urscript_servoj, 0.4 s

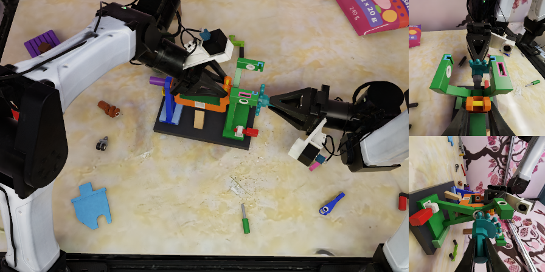R joints 2 118 33 86 -75 -86, 335 -126 117, 21 98 0, 3 -1 100, 16. L joints -24 122 98 -48 60 66, 360 -13 144, -20 -85 -49, -98 21 3, 28. Camera -2 12 712, 41 1 -91, 1 -100 -1
servoj([0.0397, 2.0513, 0.5805, 1.4967, -1.3105, -1.5074]) # right
rq_move(211) # right
servoj([-0.4181, 2.1291, 1.7146, -0.8335, 1.0448, 1.1543]) # left
rq_move(177) # left

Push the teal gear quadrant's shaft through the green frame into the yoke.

servoj([0.0495, 2.0410, 0.5869, 1.4455, -1.3087, -1.5406]) # right
rq_move(255) # right
servoj([-0.4181, 2.1291, 1.7130, -0.8294, 1.0448, 1.1543]) # left
rq_move(255) # left
